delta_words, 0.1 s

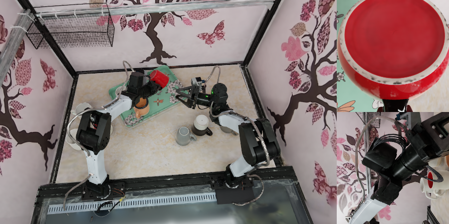R 36 706 494, -97 0 26, -1 100 -1, 44. L -77 822 624, 56 54 63, 72 -70 -4, 13. Camera 956, -2 87 49, 100 2 0

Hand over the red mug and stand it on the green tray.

R right 9 down 7 away 2 cw 3 open 1 L right 15 up 57 near 32 tipaway 5 ccw 3 tipright 14 close 13
